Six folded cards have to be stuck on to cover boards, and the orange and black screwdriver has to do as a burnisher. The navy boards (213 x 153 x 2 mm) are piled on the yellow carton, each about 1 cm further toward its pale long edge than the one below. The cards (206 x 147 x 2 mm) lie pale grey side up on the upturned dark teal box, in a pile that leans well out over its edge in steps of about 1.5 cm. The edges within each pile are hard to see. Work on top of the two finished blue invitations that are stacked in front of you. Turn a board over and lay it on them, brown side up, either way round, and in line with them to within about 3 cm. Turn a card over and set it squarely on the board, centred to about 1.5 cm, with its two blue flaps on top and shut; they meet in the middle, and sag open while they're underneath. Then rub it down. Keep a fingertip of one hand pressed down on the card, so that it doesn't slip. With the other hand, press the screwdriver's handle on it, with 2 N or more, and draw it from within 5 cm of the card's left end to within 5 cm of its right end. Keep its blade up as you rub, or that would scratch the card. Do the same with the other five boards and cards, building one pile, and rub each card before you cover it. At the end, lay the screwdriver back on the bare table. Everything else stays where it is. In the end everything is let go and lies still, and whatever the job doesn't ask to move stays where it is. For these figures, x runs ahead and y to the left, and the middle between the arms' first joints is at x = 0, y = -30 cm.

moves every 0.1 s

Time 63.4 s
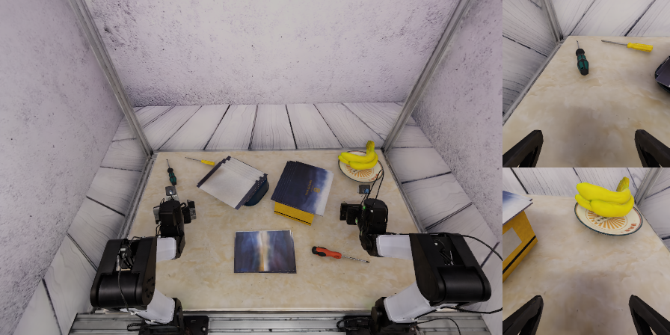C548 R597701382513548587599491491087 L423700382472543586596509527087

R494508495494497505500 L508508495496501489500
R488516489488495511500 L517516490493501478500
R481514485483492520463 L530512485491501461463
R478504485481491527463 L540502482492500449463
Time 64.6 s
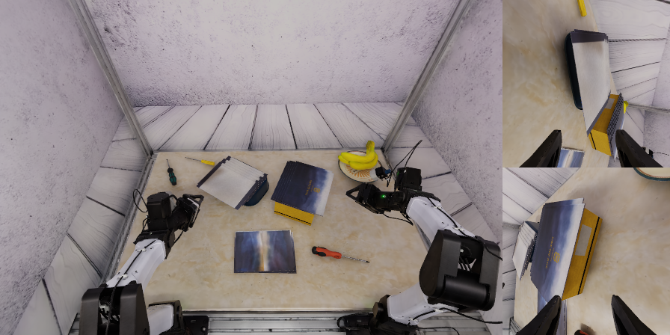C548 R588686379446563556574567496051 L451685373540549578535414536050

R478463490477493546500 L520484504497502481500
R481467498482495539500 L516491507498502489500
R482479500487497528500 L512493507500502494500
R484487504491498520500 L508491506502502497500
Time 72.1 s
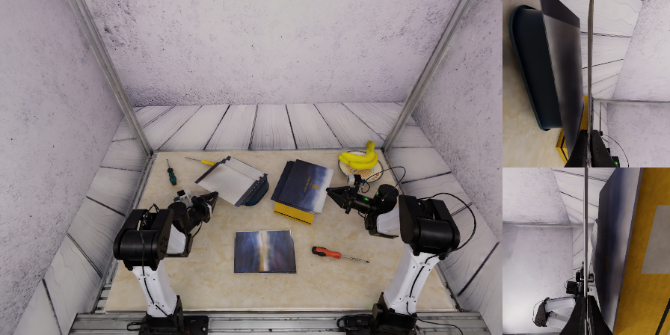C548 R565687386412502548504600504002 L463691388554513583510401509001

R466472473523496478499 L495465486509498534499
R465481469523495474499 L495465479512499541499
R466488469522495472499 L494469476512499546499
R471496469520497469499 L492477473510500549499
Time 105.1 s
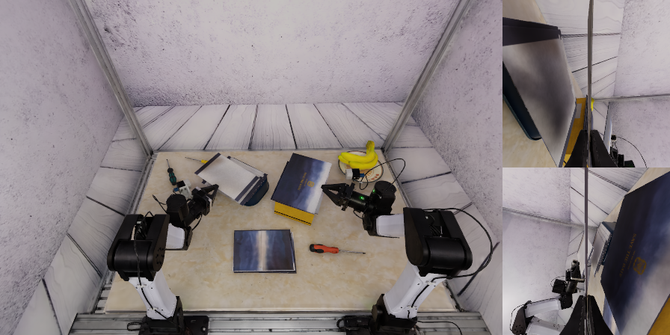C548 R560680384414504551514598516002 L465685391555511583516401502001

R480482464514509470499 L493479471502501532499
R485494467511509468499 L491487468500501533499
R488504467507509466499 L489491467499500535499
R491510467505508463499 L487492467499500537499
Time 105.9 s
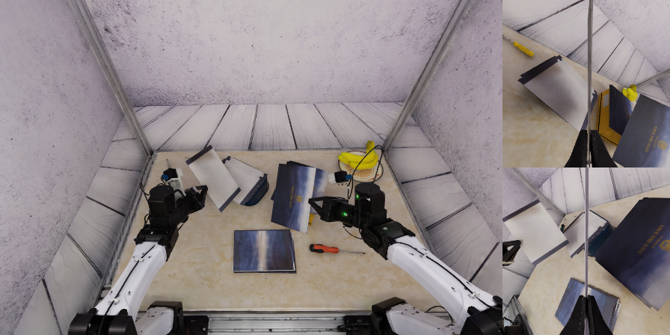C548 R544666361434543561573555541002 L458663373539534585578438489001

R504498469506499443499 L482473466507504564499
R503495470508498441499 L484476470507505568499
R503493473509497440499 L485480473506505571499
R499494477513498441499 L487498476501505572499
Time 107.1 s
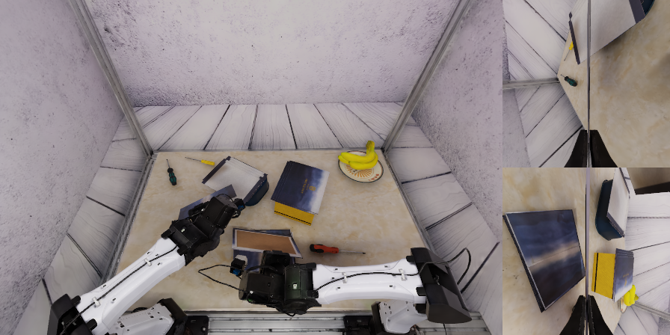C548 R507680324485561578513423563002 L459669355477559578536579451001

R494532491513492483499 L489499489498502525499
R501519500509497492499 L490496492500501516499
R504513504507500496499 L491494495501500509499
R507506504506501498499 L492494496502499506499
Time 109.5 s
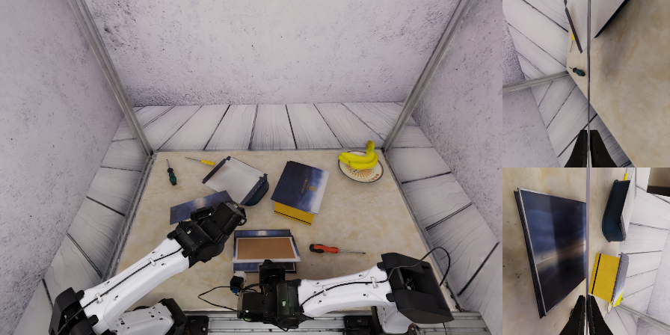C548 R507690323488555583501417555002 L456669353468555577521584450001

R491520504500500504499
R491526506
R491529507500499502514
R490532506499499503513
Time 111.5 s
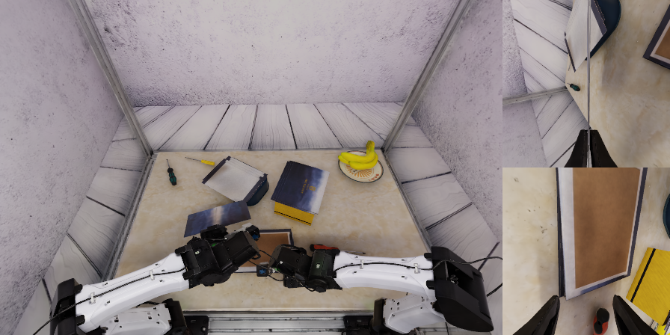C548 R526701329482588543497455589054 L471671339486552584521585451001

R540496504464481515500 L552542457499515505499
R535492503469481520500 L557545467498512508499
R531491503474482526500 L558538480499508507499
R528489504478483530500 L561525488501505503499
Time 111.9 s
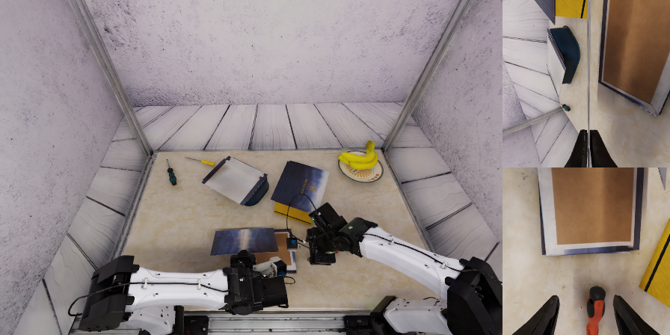C548 R545700339468593518501481598055 L491684328495555583504584445001

R527491507483488531500 L551515494502503498499
R525494510487492531500 L538515496502502497499
R519498509490495527500 L515519499502501500499
R514500509492498524500 L502521500501500504499
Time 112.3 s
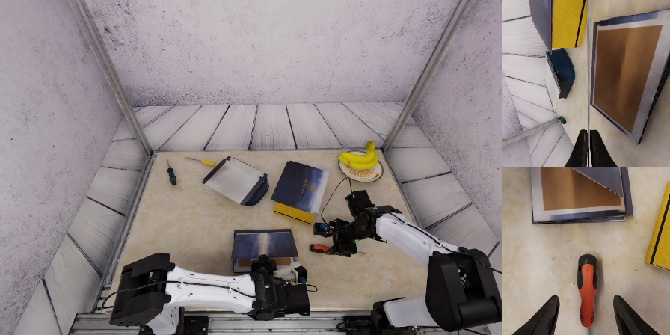C548 R559703344453588507507496600055 L504688326500555584507583445001

R504497505496498519500 L496518500501500505499
R497494503498498516500 L491518500501500507499
R491489501500497513500 L489516499501500507499
R490489500500497511500 L489513499501500507499
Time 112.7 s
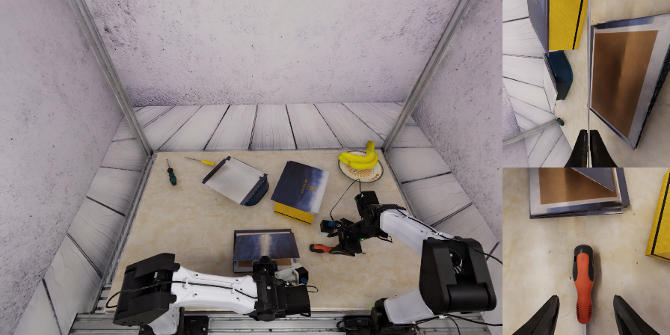C548 R563705346446584504508501600055 L505691326501555584508583445001

R489489500500497510500 L490511499501500507499
R490489501500498510500 L490510500501500507499
R490489501500498510500 L490510500501500507499
R490490501500498509500 L490510500501500507499
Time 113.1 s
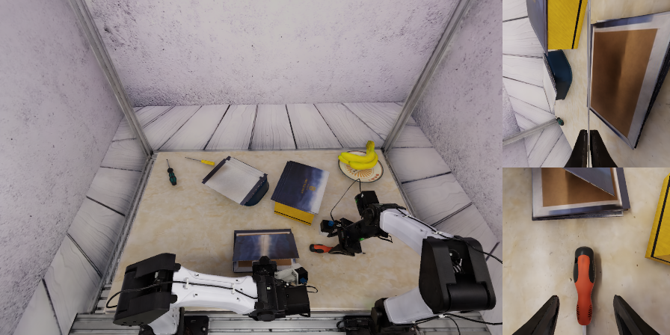C548 R563705346444583503507501600055 L504691326500555584507583445001

R491491500500499508500 L491509500501500507499
R493493499500499507500 L494505500501500505499
R495495499500500505500 L497501500
R497497500500500503500 L497499500
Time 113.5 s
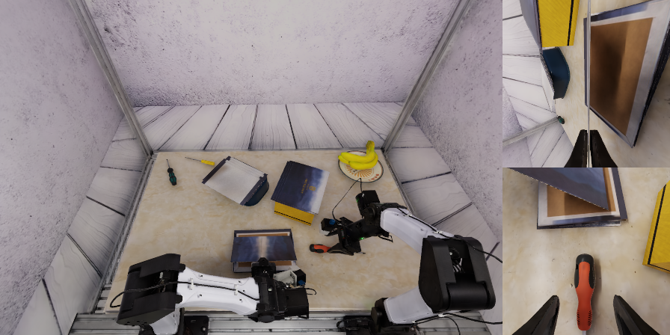C548 R561703346439579503506501600055 L503693326498555584504584445001

R498498500 L498499501
L498499501
hold
hold
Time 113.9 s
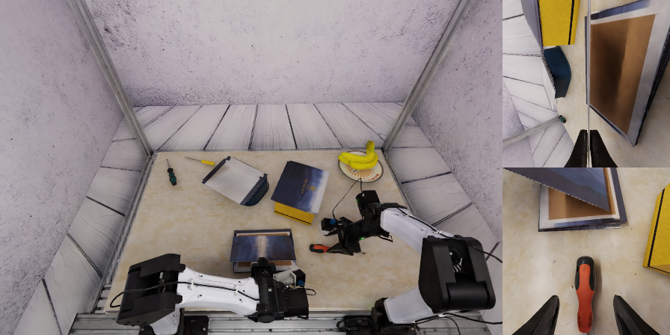C548 R561703346438579502506502600055 L503693326498554584503584446001

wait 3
R498502505502501500500 L501501500500500499499
R496505510504502500500 L503503500500499498499
R491512512504501500500 L507507501500499497499
R486519511503501500500 L511511501500499495499
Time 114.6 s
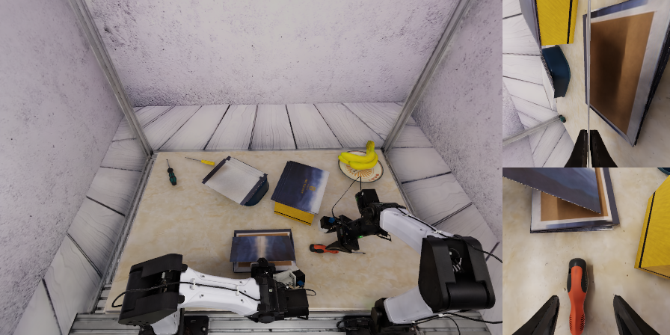C548 R560703349438578506507498600055 L503695326497554584502584446001

R482527503500500500500 L513518503500499495499
R482530497498500499500 L514522504500499494499
R486526495498500499500 L513526505500500495514
R489521496498500499500 L512531504499500495513
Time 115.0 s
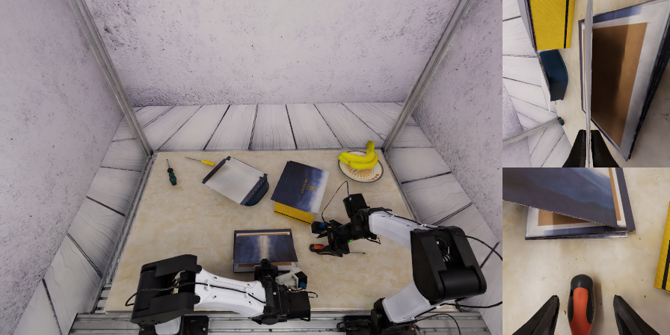C548 R554710347437578502504501600055 L505700327497551586504586449008

R495516497 L509535504497500497510
R498512497 L508532504497500498500
R500509497499501498487 L507525504497500499500
R500508497499501498487 L505521503497500499500
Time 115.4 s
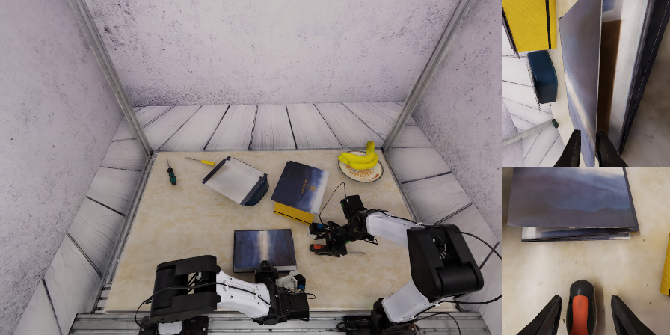C548 R553712347437578502505501600046 L505709329496551586503586449013

R501508497499500498492 L501514499496499499500
R501508497 L496509496496498500500
R501508497499500498460 L496506488496498500500
R502507497499500498460 L496505480495498501500
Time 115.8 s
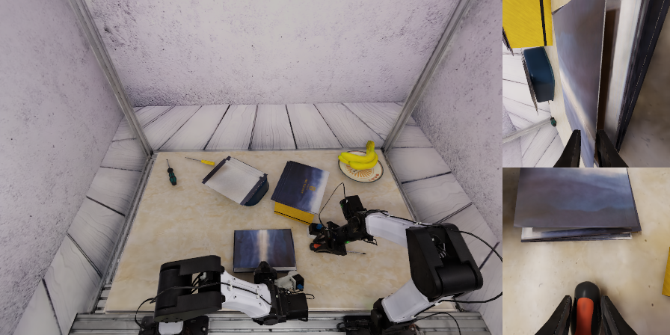C548 R553712347437578501504502600029 L504711328494552585503586448013

R503505494497502497471 L498505472486505507500
R505503490494502496471 L501503467478510511500
R500495491493504493471 L500493486468511506500
R495486493492506490490 L501481504461511499500
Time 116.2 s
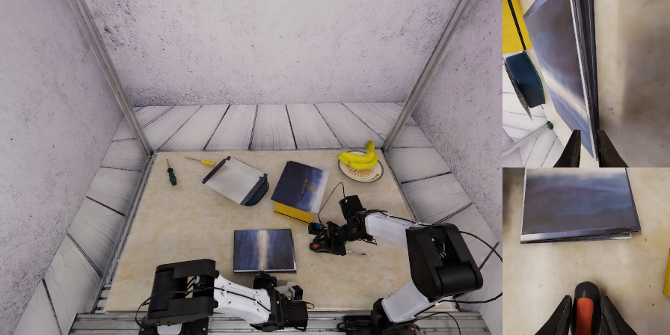C548 R552712346439579500506504600029 L502711322495565575493575434013

R477477496493506487490 L494484524467504493486
R462469504497505486490 L488495533475499493486
R444468510500503486490 L496511517483502496500
R436473511500503486490 L503519503488505497500
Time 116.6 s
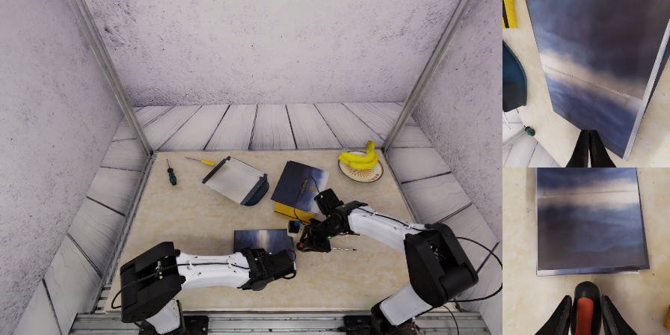C548 R536705345450587496503507600029 L495708333493580560501560420000

R433485510498505485490 L510520494492506497500
R435494509497506483490 L510520495494505497500
R435496510498508483490 L509519494495504497500
R435494512501509485490 L507517493496503496500
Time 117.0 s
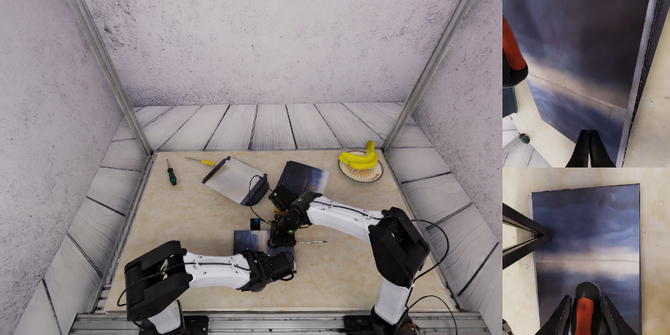C548 R514704347462592493502508600029 L494713332493581558498558418000

R434492513504507490490 L506513492496503497500
R435492513505505494490 L505511493496502497500
R452497512505504497490 L507508493496502497500
R468501510504503500490 L507508493496502497500
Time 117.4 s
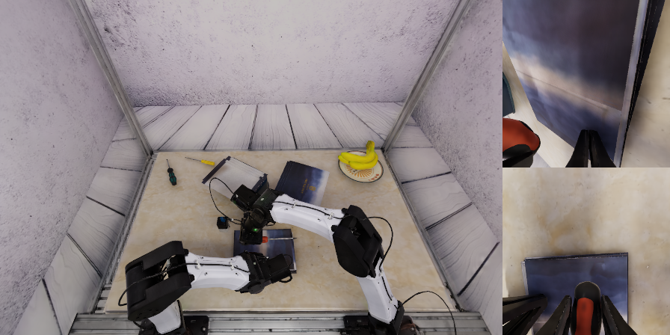C548 R488704349468595498504503600029 L493715332493581558498558419000

R489506507503503499490 L507507493496502497500
R496508507502502500490 L507507493495502497500
R497508509503502501490 L507507493495502497500
R496510509503501502490 L506507493495502497500
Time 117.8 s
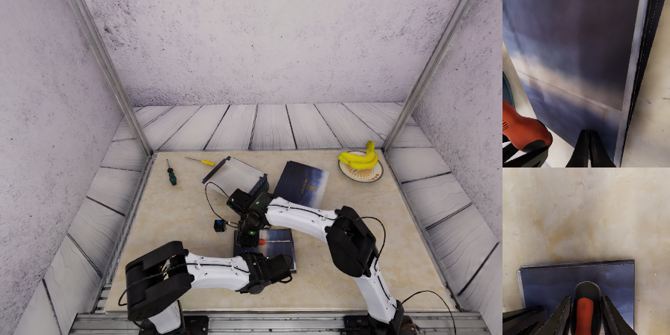C548 R487706349470595498505503600029 L493715332493581558498558419000

R500513506 L506507494495502497500
R502514505502501501490 L506506494496502497500
R503510504502501500490 L506506495496502497500
R505511503 L506506494496502497500
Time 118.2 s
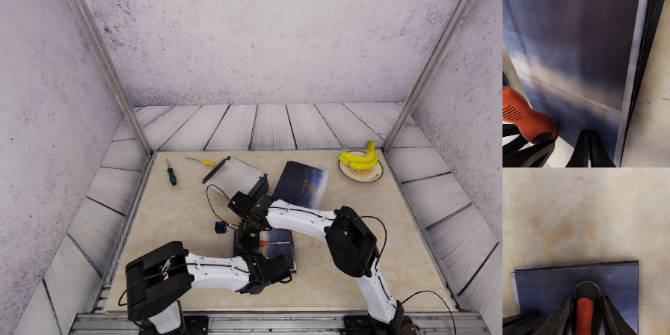C548 R487709348469595499505502600029 L493716332493581558498558419000

R505511503 L506506495496502497500
R505511503 L506506495496502497500
R505510503 L506506494495502497500
R505511503 L506506494495502497500
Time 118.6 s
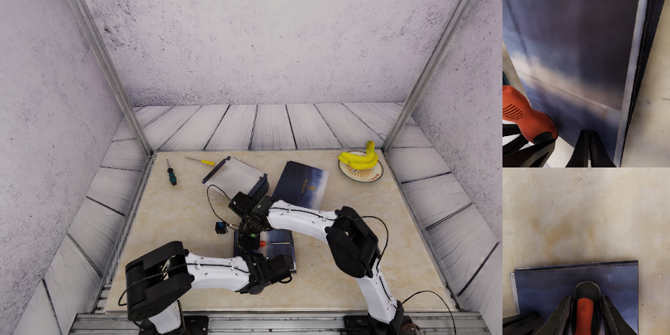C548 R487709348468595500505502600029 L493716332493581559497559419000

R505511503 L506506494496502497500
R505510503 L506506494496502497500
R505510503 L506506494495502497500
R505510503 L506506495495502497500
R505510503 L506506494495502497500
R505510503 L506506494495502497500
R505511503 L506506494495502497500
R505510503 L506506494495502497500
R505510503 L506506495495502497500
R507509503 L506506495495502497500
R509508504500500498490 L506506494495502497500
R516507504500499498490 L506506494495502497500
R523505505500498498490 L506506494495502497500
R534505505500498498490 L506506494495502497500
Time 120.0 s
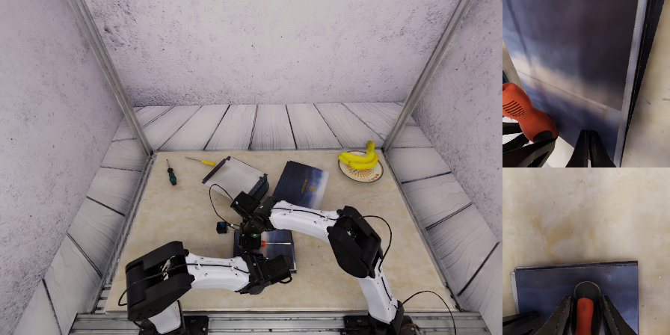C548 R488709349464593499503502600029 L493716332493581559497559419000

R543505505501498496490 L506506494495502497500
R552505505500500494490 L506506495495502497500
R554505504500500493490 L506506494495502497500
R553505503500500492490 L506506494495502497500
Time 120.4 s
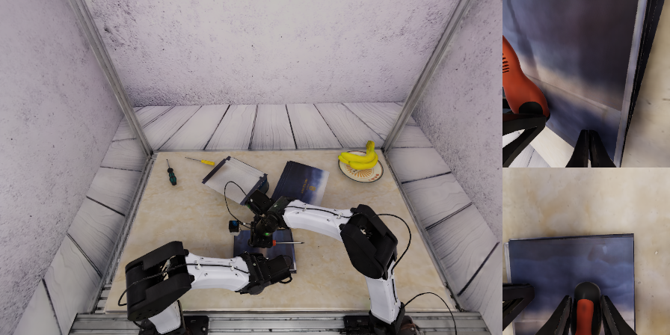C548 R496709350462593500503502600029 L494716332493581559497559419000

R552505501500499492490 L506506494495502497500
R552505500500499492490 L506506495495502497500
R553505500499500493490 L506506494495502497500
R554505499499500493490 L506506494495502497500
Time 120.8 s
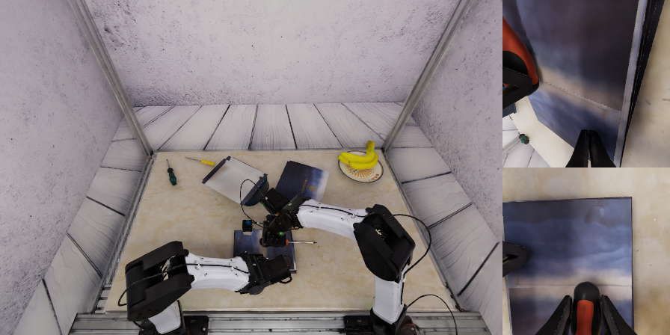C548 R509709351462593500502501600029 L494716332493581559498559419000

R553505499499500493490 L505506494495502497500
R555504494497501491490 L506506494495502497500
R555502490495502489490 L506506494495502497500
R549490488494502489490 L506506494495502498500
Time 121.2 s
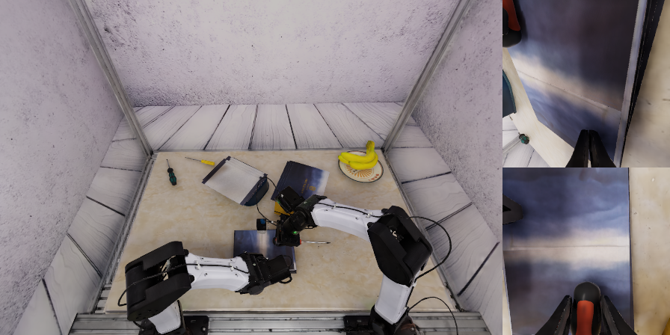C548 R519709351463593500504502600029 L494716332493581559498559419000

R541478486494502489490 L505506494495502498500
R526464492498497497490 L504506494495502498500
R511450501504493506490 L502507493494502499500
R516455507508492515490 L497501492493502502500
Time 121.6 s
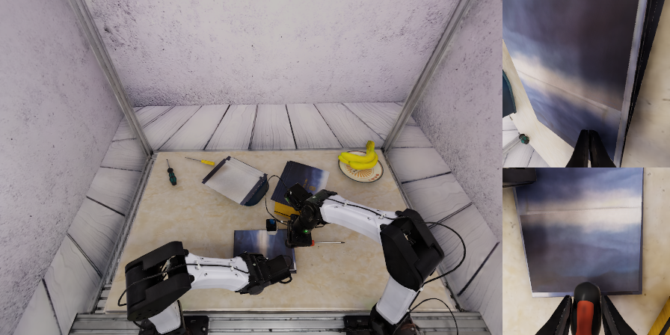C548 R529704348470595495504506600029 L494716332493581559498559419000

R527465505509491521490 L492495490492502505500
R546485496506495520490 L494480491492502504500
R554499492505497518490 L497465493493501503500
R543505495505499515490 L506452498493497493500
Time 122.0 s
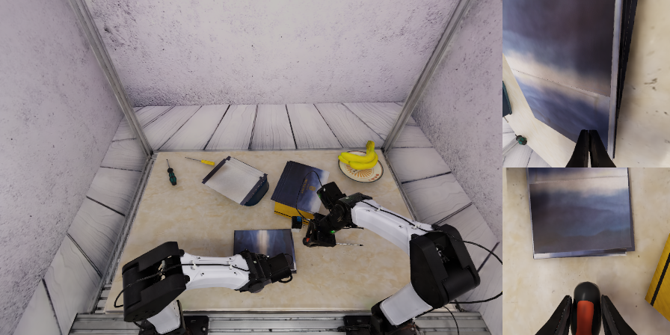C548 R547703347457590498507506600029 L493712329492584553496553415000

R531504500506501512490 L516443505495493483500
R511502504508499510490 L515446516493482467500
R500501506508497508490 L509450527491472455500
R494500507507497507490 L497461535489463447500
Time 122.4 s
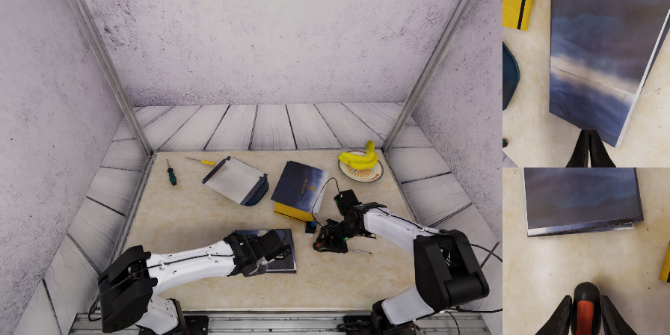C548 R554708345453588499509506599029 L497700333506588547520546413000

R494501508507497506490 L495468539490460442500
R494505506505498505490 L491477539489460441500
R496508503503498504490 L491478541489460440500
R496508502501498503490 L491472544490461437521
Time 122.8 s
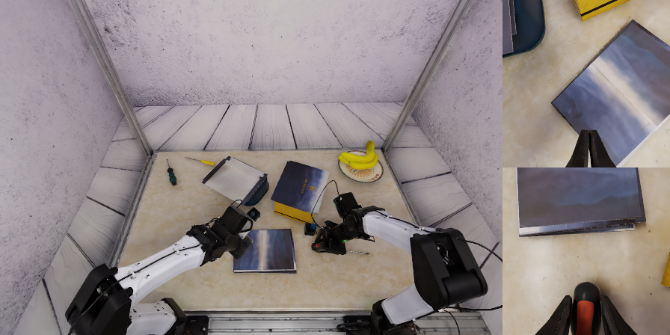C548 R553711346451587501508503600029 L487698346532583546578505438002

R497506501500498503490 L491465546493462435521
R497502501501499503490 L487459547495464434535
R497499501501499503490 L484453549496465434520
R498499500501499503490 L478450550497467434520
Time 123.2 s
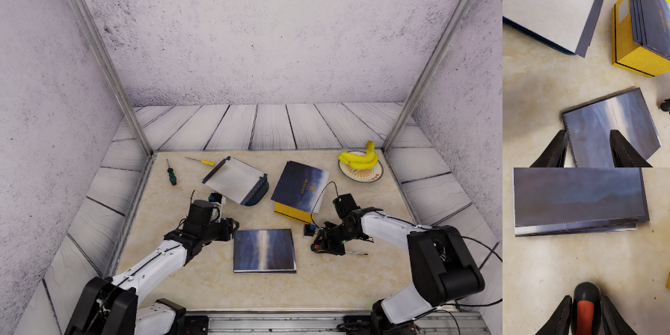C548 R553713346450587501507503600029 L478695359551564557584450480041

L473449550498469435510
L469456546498472439506
L466461542497474442500
L468467536498478451500
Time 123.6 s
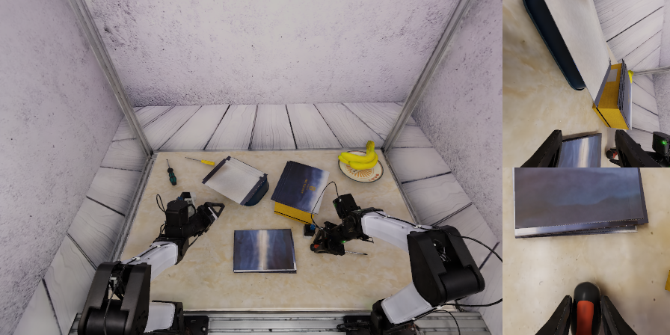C548 R553713346449586502507502600029 L466692371556541572545412515049

L469473531499481459500
L477477523502487472500
L483482516503491482500
L491480511506496490500
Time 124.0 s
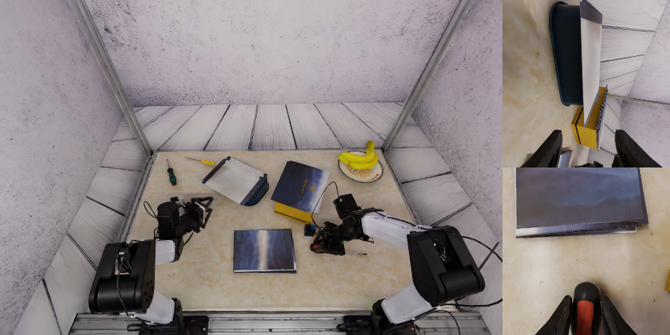C548 R553713346449586502506502600029 L459692377554531578515405527049

L494480508507498495500
L496482506507499498500
L496484505506499499500
L496485505506499500500
